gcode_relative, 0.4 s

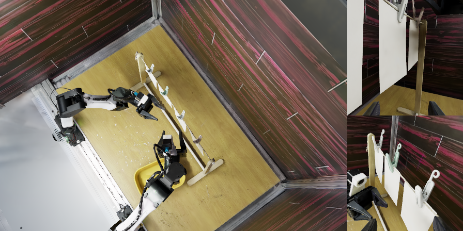R 382 -102 465, 57 80 -17, 82 -55 16, 58. L 404 30 301, 34 -90 28, -94 -35 3, 51. Camera 261 -276 1675, 13 19 -97, 82 -58 0

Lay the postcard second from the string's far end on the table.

T1 G91 G1 X7.7 Y6.9 Z3.5 A-0.8 B-0.1 C1.5 S57.3
T2 G91 G1 X9.1 Y-7.8 Z3.2 A-1.4 B-0.2 C-2.7 S45.6
